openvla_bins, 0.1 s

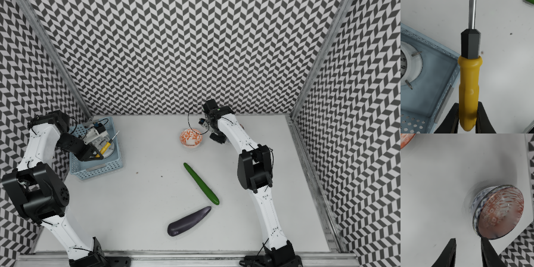R 112 15 1019, 25 31 92, 51 -85 14, 32. L -411 91 866, 39 44 81, 72 41 -56, 18. Camera 895, -1 -63 -78

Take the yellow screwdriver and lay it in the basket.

126 129 128 127 127 130 84 111 124 133 129 125 153 0
